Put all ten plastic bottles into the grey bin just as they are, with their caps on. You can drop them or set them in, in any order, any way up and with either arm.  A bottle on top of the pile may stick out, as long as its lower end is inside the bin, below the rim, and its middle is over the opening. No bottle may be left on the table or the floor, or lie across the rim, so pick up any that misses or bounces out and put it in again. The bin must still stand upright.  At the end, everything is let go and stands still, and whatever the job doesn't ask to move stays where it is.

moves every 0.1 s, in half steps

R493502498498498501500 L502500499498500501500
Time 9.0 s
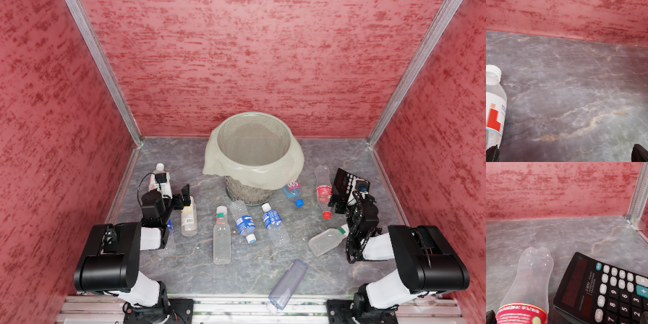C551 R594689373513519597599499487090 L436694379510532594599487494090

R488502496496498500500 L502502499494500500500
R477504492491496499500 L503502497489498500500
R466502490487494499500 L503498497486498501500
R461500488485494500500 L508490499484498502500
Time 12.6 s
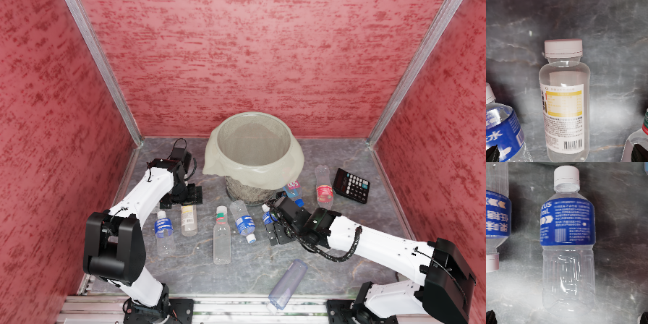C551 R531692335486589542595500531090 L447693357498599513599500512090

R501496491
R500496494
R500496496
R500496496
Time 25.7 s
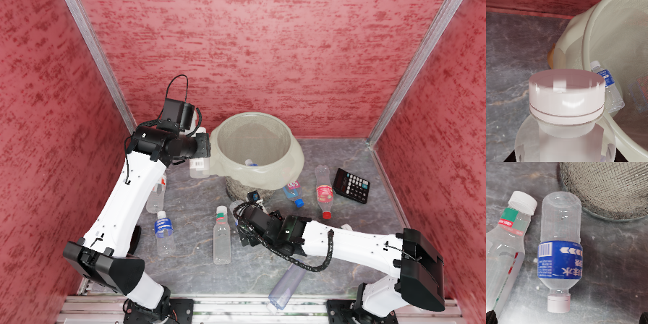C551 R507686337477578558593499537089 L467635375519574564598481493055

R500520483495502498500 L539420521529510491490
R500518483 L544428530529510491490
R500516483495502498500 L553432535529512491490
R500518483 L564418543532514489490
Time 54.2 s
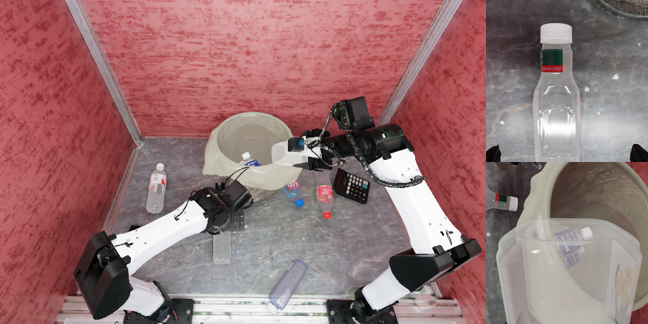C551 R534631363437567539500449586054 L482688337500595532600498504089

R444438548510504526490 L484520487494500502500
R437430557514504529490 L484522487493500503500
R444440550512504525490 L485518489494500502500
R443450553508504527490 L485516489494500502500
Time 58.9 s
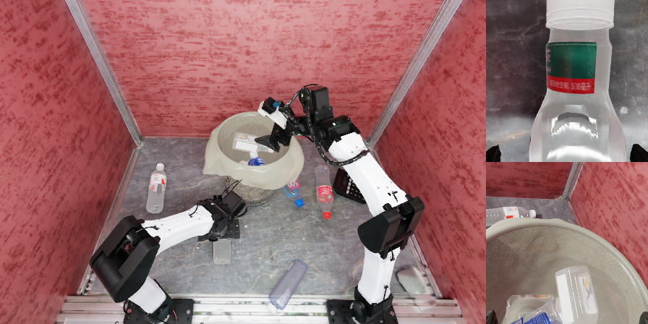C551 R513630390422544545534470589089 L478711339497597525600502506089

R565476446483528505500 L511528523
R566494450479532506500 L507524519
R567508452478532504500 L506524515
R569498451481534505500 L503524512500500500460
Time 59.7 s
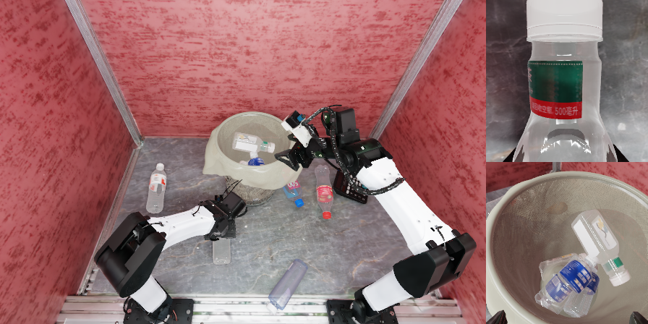C551 R528637374433553552557492582069 L479714341498596527600500506055

R554514468489530504483 L501516508500500500460
R555518470491530504500 L501502504500500500460
R555524472491532506500 L501486502
R551526476491528504500 L501482502
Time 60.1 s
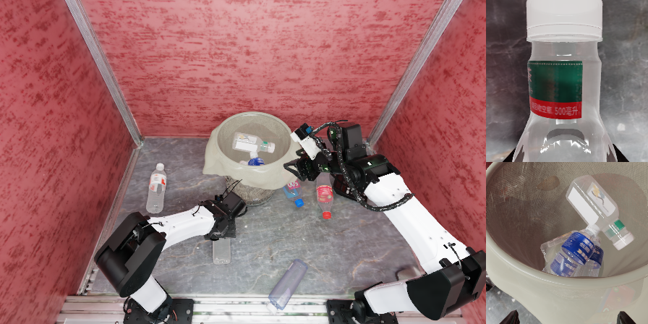C551 R535644368439558555567500574060 L479714341499596527600500506055

R549530478491528504500 L500458500
R549532483493530505500 L502434499
R545532484494526502500 L503430503505498496490
R544532487494526502500 L500416506511496496490
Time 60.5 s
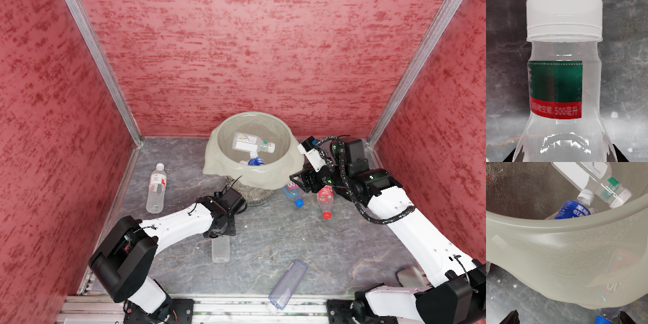C551 R541654364445562556575507566060 L479707341499596527600500506055

R542530492497526503500 L490412506514496497490
R538528492496522501500 L490422506512496497490
R538526492498522501500 L485412512516494496490
R535524495499522503500 L481408516518492497490
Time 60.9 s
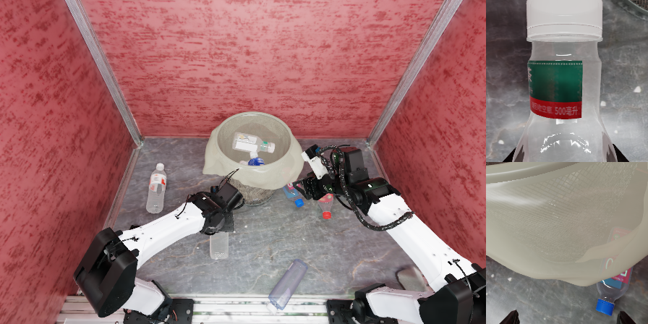C551 R545662362450566556581511558060 L478696341501595532600497506055

R535524495500522500500 L479410517519492499490
R533524496500520500500 L478404520523492497490
R532522498500520500500 L475402518523492497490
R531522496501518502500 L473402519523490497490
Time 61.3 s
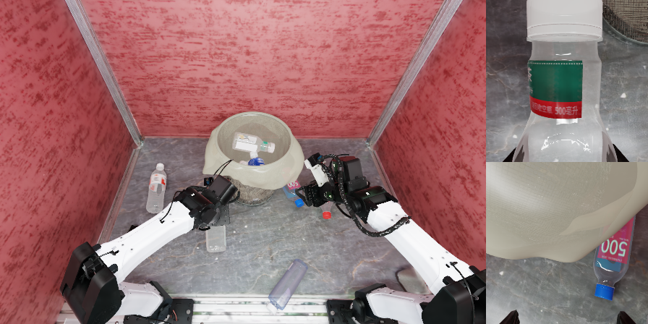C551 R548670360455569556585514551060 L475684343503592540599493509055

R532520498501518502500 L475396523525490497490
R528518500503518501500 L477394524525492497490
R528516500502518499500 L477392524525492497490
R522504502504514500500 L481420518519494499490
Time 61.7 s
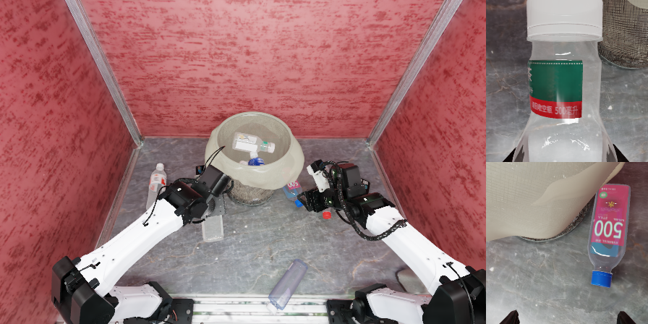C551 R551677358458571556588516545060 L473670346504587549599489511055

R520502503504512500500 L485418521519494499490
R522504502504512500500 L485414523520494501490
R523512499504514499500 L488398530525494499490
R522506500504512499500 L489414528523496497490
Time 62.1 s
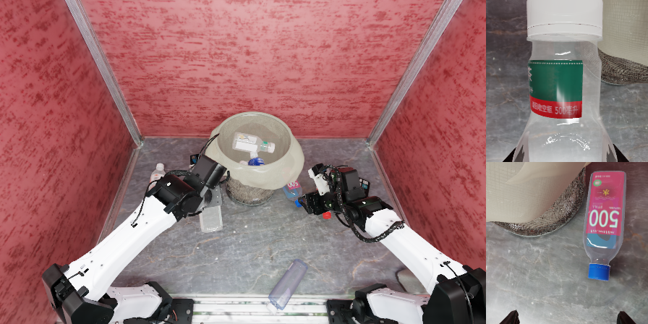C551 R553681358460573556590518541060 L472658348505582557598486512056

R522504500504512499500 L493420531521496498490
R520502501506512500500 L497418536522496500490
R522508500504512499500 L504402543525496499490
R522504500504512499500 L503420540521496498490
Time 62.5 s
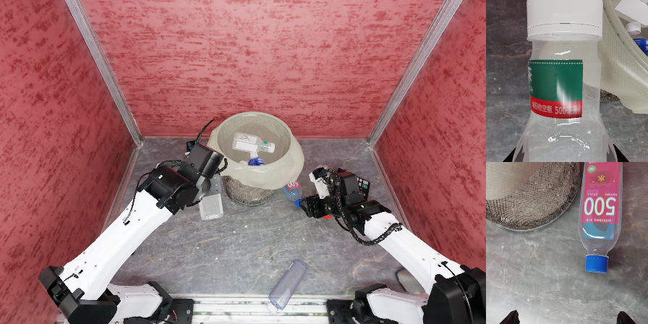C551 R554685357462574556591518538060 L473646353507576564598482511056

R520500503504512499500 L505426541519496499490
R520504503504512499500 L509426546519496499490
R522508500504512499500 L515414554525498497490
R520504501504510499500 L511428545523498497490
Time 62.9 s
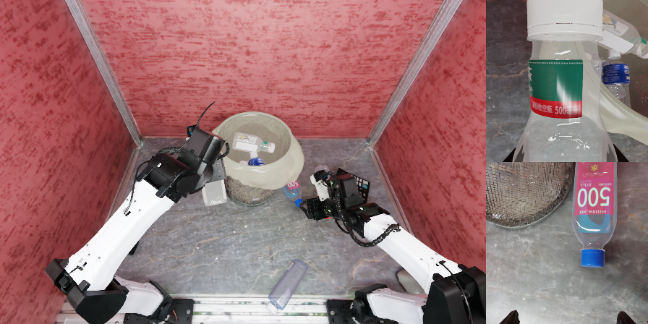C551 R555688356464575556592519534060 L475637358508571570597480510056

R519502503504510499500 L513428549523498497490
R519500505506510500500 L521424558526496496490
R520504503504510499500 L529414568530496495490
R518502502504510499500 L523428558526496496490
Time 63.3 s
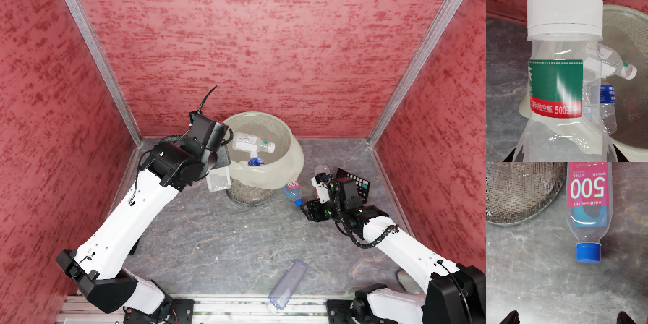C551 R556691355465575556593520531060 L478629365508565575597478509056

R517498504504508499500 L526426561528498495490
R517500504504508499500 L530424565530498495490
R518504502504508499500 L538418575534498493490
R516504502504508499500 L531430563529496493490
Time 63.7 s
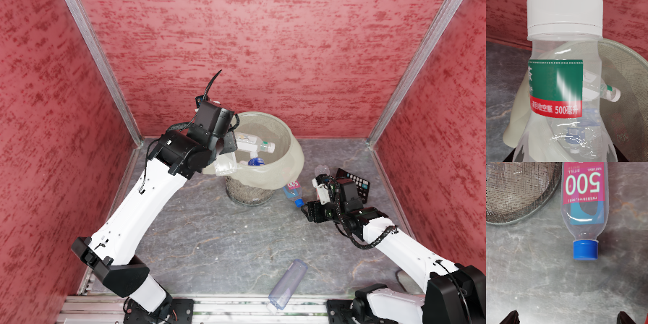C551 R557692355466576556593520530060 L483621374509558581597476506056

R516502502503508497500 L537438565529496493490
R517500504504508499500 L541442572530496495490
R517502504503508497500 L552440583532496494490
R516502502503508497500 L542448569528496495490
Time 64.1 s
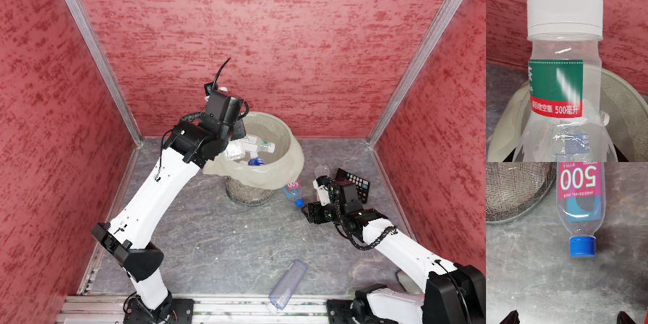C551 R558694355467576556594520528060 L489618384508550586597475506056

R514500503503508497500 L545466564526496496490
R514500503503508497500 L550480562525496497490
R513502501503506497500 L560486569525496497490
R513502501503506497500 L551486559523496497490
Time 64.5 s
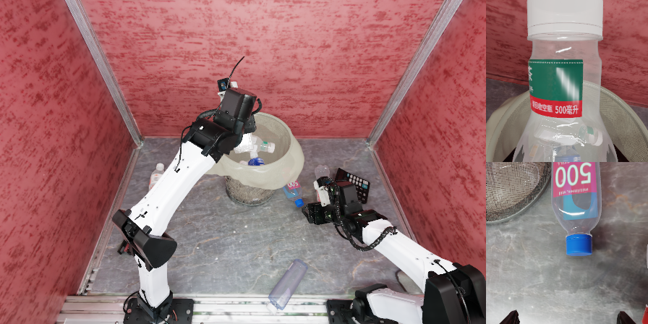C551 R558695354468576556594520526060 L496620393507546589597476505056

R512500502503504497500 L545494549519496499490
R512498504504504499500 L537490535518496497490
R512496504504504499500 L536488531517496495490
R512498504503506497500 L533492530516496496490
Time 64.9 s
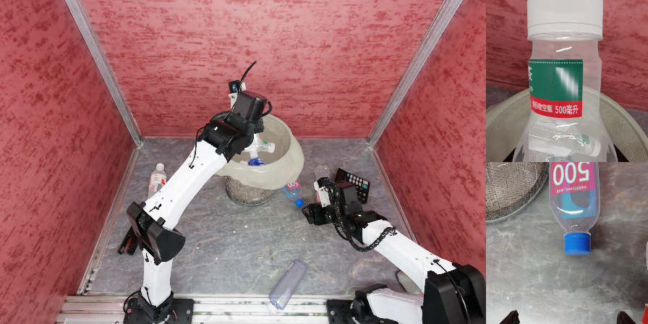C551 R558695354468576557594520526060 L501624397505544590597478505056

R512496502503504497500 L530496527514496497490
R510496503 L521490522512496497490
R510496503 L520486518511496496490
R510496503 L519486516511498496490
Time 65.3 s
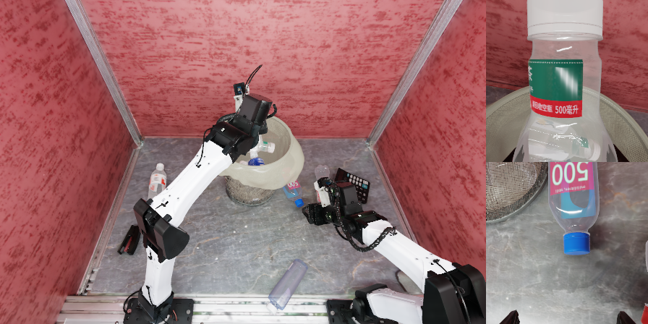C551 R559695354468576557595520525060 L503627399504543590598480506056

R510496503 L521488515513498495490
R509496501 L521488515513498495490
R505496502 L521494515512498497490
R503494501 L520496513510498498490
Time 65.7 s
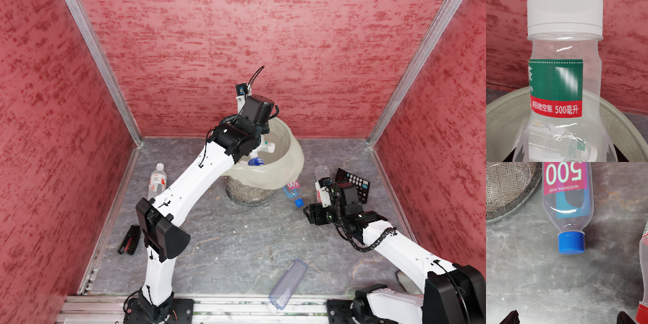C551 R560695355470576557595519524060 L505627399504542591598479505056

R501494502 L516496513508498499490
L515498511507498497490
L513496512507498497490
L511494511507498497490
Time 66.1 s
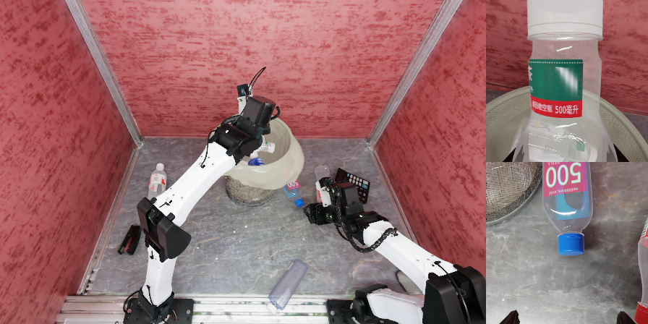C551 R560695355470576558595519524060 L505627400504541591598479505056

L511492511507498497490
L513492510507498497490
L510494509506498498490
L507494506
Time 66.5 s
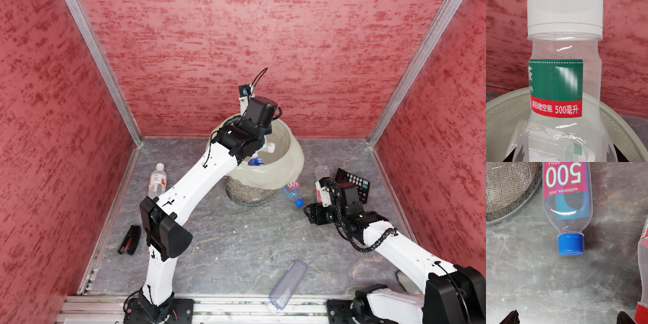C551 R560695355470576558595519524060 L507628401503540592598479506056

L503490503
L498484501
L498484501
L499490498
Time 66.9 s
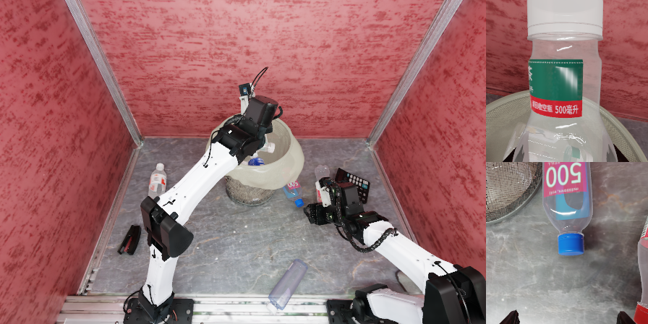C551 R560695355470576558595519524060 L507626401503538592597478506056

hold
hold
hold
R494512517 L500502500500500500535
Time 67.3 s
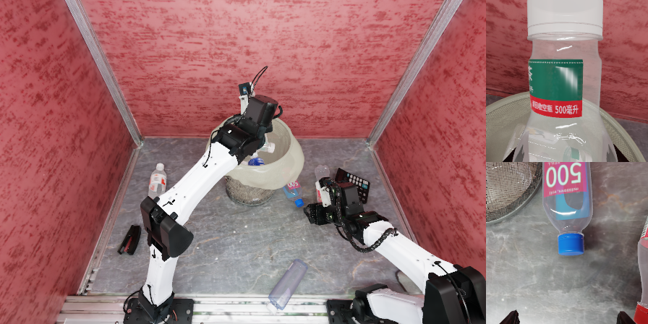C551 R560695355470576558595519524060 L507626401503538592597478506058

R491526536 L500502500500500500535
R481546555 L492498490498500501529
R474556566 L482492481494502502500
R477530556 L482494481
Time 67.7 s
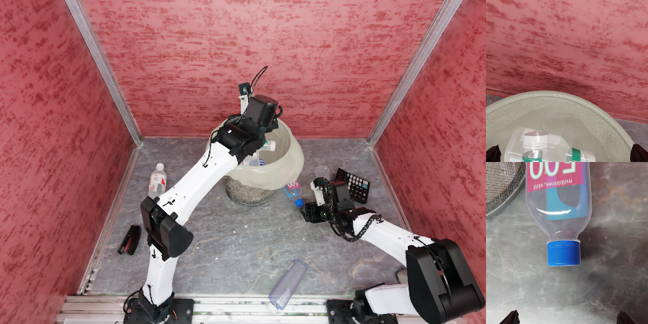C551 R559704360471579554595519524060 L507626401503538592597478506089

R477520556509500505500 L453492478488502503500
R473520558510500504500 L427490473484502502500
R476522548506500504500 L430486474486502501500
R478524537 L415490476484502502500
